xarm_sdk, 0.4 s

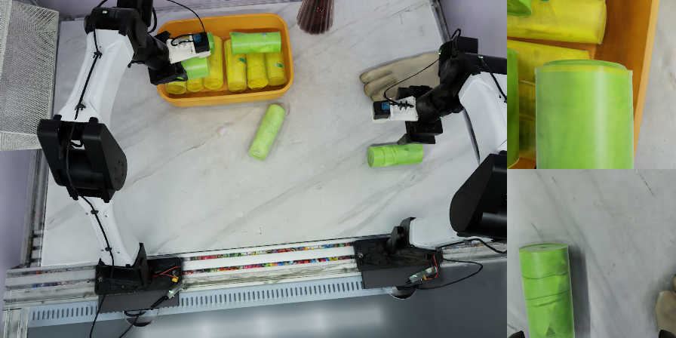R 276 -328 119, 8 24 -97, 100 -5 7, 77. L 449 162 147, 17 -39 -91, -98 -13 -13, 37. Camera -45 31 909, 30 -2 -95, -9 -100 -1
right.set_servo_cartesian([276.4, -327.5, 118.6, 175.8, -14.3, 88.4])
right.set_gripper_position(696)
left.set_servo_cartesian([449.0, 161.8, 146.9, -172.0, -23.9, -86.0])
left.set_gripper_position(333)

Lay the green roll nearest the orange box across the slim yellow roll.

right.set_servo_cartesian([247.1, -346.6, 112.5, 177.9, -11.3, 89.9])
right.set_gripper_position(702)
left.set_servo_cartesian([464.5, 162.0, 152.3, -170.9, -25.7, -92.5])
left.set_gripper_position(0)
